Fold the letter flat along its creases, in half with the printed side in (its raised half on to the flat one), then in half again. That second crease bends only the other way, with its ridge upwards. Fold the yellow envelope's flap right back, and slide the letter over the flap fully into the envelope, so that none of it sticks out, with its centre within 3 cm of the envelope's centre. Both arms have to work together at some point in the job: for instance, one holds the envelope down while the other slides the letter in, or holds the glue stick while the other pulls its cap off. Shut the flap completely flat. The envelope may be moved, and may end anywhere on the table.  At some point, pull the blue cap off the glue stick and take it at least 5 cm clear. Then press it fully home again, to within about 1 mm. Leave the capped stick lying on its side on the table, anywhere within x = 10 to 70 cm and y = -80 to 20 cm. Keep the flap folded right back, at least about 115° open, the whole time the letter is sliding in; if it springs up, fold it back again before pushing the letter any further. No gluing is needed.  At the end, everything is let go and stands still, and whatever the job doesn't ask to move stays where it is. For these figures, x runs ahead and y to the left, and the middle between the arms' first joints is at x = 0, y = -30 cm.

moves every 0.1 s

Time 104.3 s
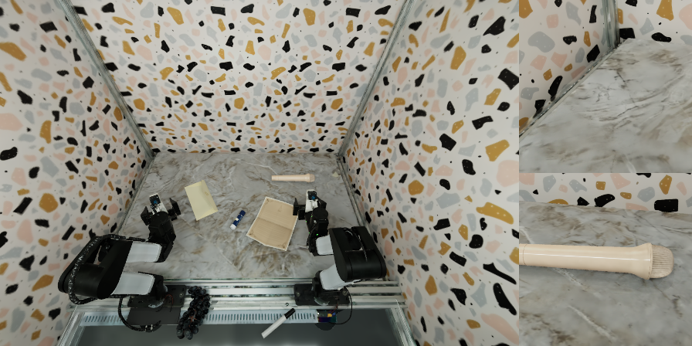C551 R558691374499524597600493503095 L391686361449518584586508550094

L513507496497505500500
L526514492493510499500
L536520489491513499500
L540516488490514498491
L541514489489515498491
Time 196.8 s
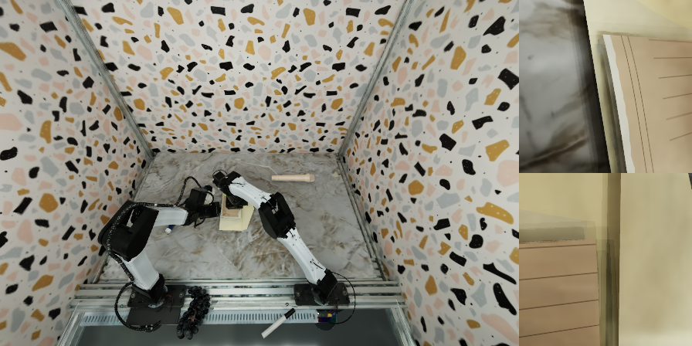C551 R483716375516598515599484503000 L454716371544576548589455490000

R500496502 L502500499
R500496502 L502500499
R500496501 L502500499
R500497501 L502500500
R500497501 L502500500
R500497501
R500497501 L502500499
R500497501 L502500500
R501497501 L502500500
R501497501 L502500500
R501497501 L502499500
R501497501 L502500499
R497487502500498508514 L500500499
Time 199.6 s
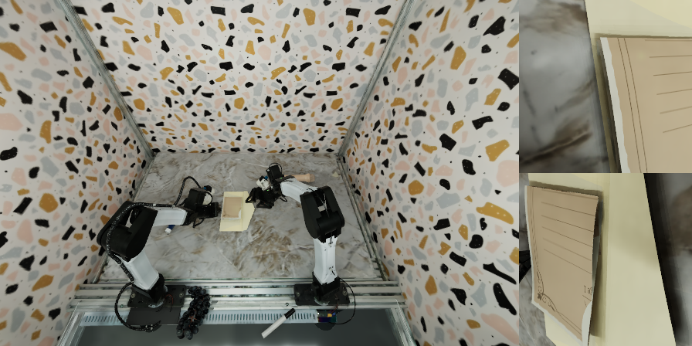C551 R493705373430571503571570504069 L454716370545576547588454489000

R502510499500496506500
R504516497499497504500
R506518498498498502500
R508520498
R509521499
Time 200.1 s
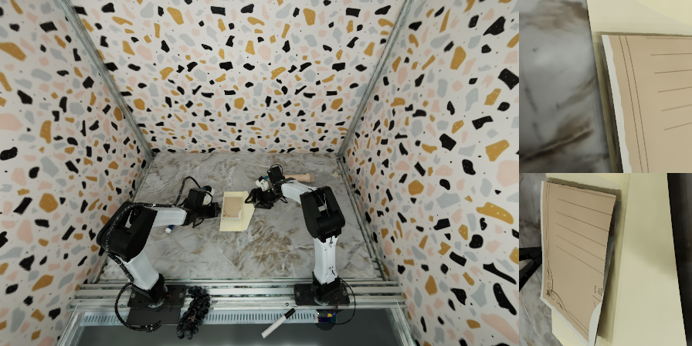C551 R492706372426567503567574508069 L453716370545576547588455489000

R510524498497499500500
R509523498497500499500
R508522499496500499500
R508520499496500499500
R508519499496500499500
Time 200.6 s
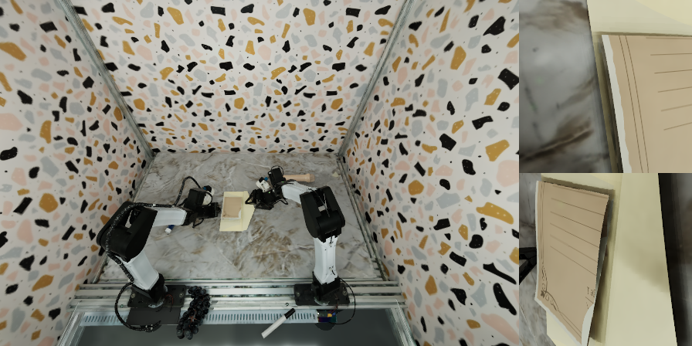C551 R493707372426567503567574509069 L453716370545576547588455489000

R508519499496500499500
R508519498495500499500
R507516498495500499500
R505510497497499499500
R502503497
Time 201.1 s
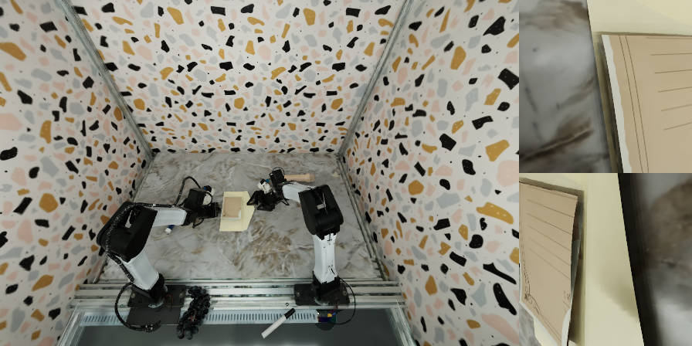C551 R494711372426567502567574507069 L453716370545576547588455489000

R501502497
R501502497
R501502498
R501502499
R501502499
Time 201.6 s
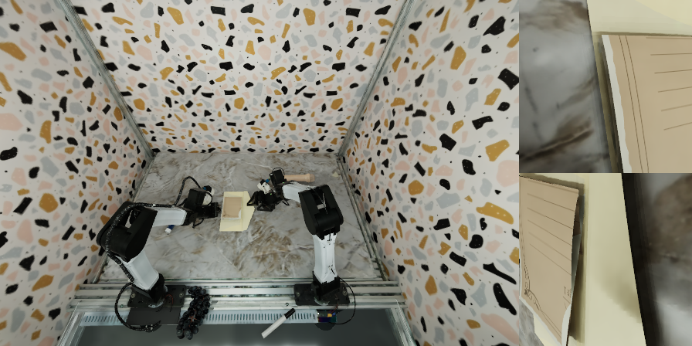C551 R494711372425567500566574508069 L453716370545576547588455489000

R501502500
R501502500
R501502501
R501502501
R501502501
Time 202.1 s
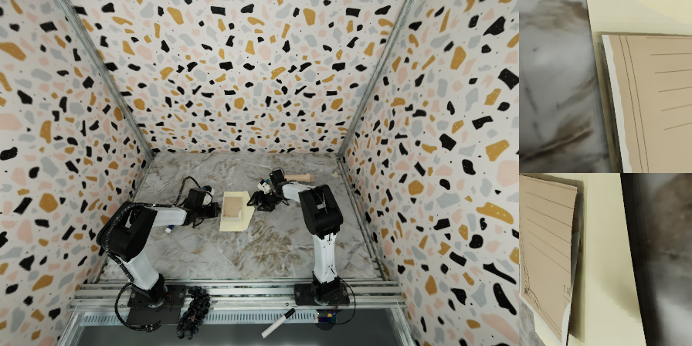C551 R495711371426567500567574507069 L453716370545576547588455489000

R501502501
R501502501
hold
R494501500
R488500499500502499500
R485499499
R483499499
R483499498
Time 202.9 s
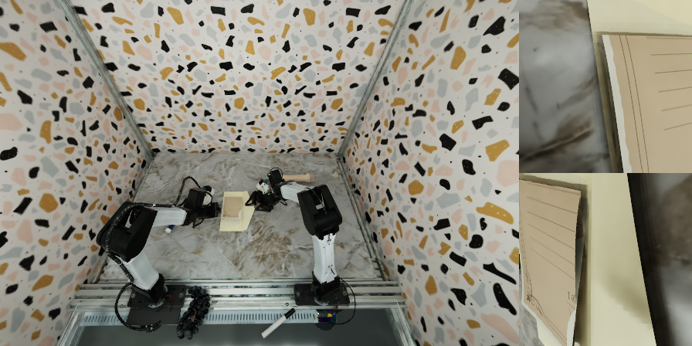C551 R492711371426568501568574505069 L453716370545576547588455489000

R484499498
R485499498
R485499498
R485499498
R487499499
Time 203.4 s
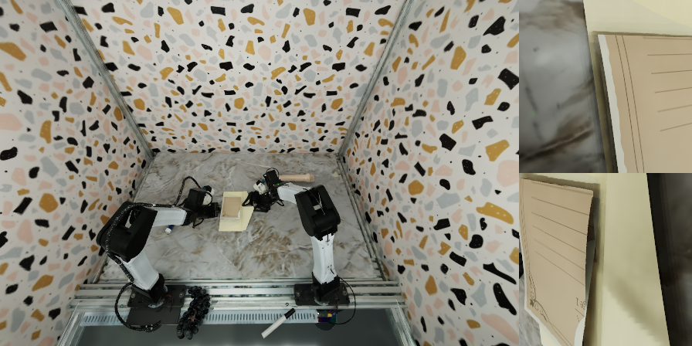C551 R489711371427568501568573504069 L453716370545576547588455489000

R490499499
R492499499
R493499500
R493499499
R493499499
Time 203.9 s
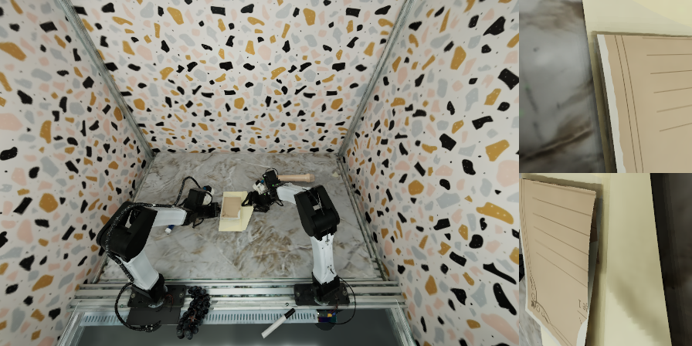C551 R488711371427568501568573504069 L453716370545576547588455489000

R493499499
R495499500
hold
hold
hold
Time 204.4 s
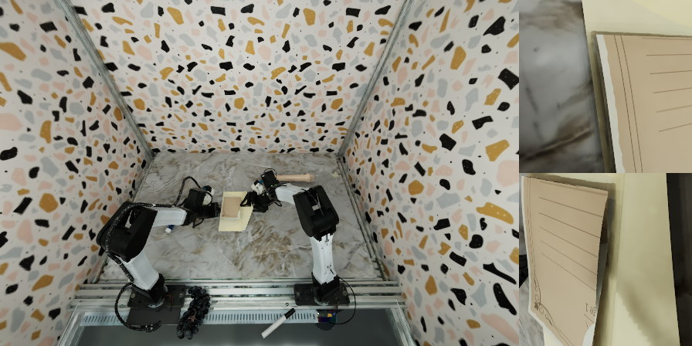C551 R487711371427568502568573505069 L453716370545576547588455489000

R497498500
R494497500
R492491500
R492485499
R489478501
R486472503
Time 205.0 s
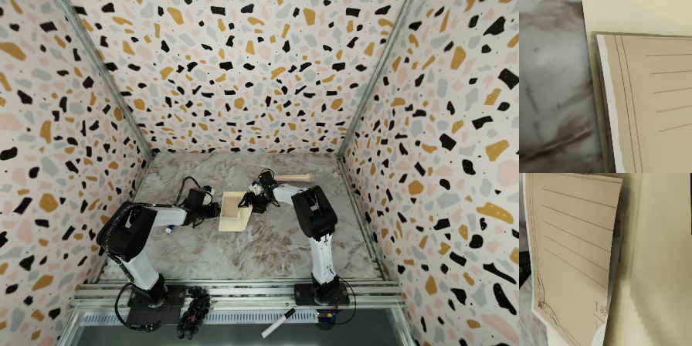C551 R484710369427569500569572504069 L453716370545576547588455489000

R480469505
R477471505
R475479504
R474485505
R476495505
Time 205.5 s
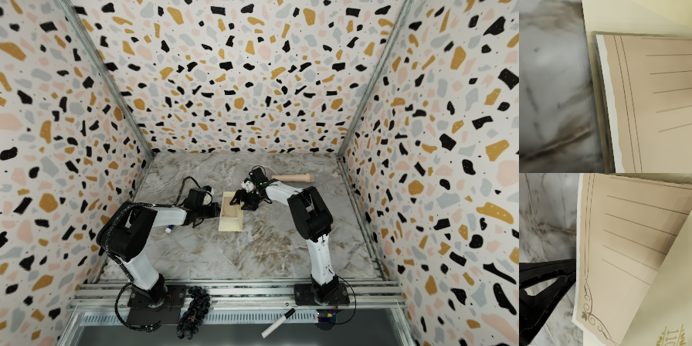C551 R475706370427569500569572505069 L453716370545576547589455489000

R478500506
R481502507503502502500
R483501509504502503500
R487504509505501503500
R491511506504501503500
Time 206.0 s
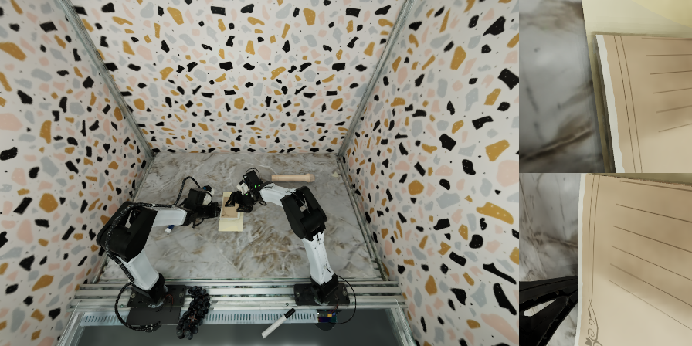C551 R469709370427568500568573504069 L453716370545576547589455490000

R494511504503500502500 L495490498
R497511502 L489480495
R500511500 L479473489
R501512499 L473468486502502498500
R502512498 L481474489503503497500
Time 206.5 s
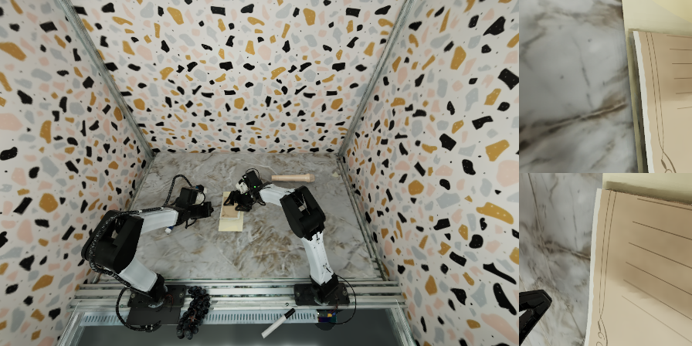C551 R467709371425566502566575506069 L446711367540578548590457494000

R503500497 L482478488502505497500
R505490495 L480481486501507497500
R507484494 L479480486502507496500
R519476491 L489482491503506496500
R528469488 L503487495503507495500
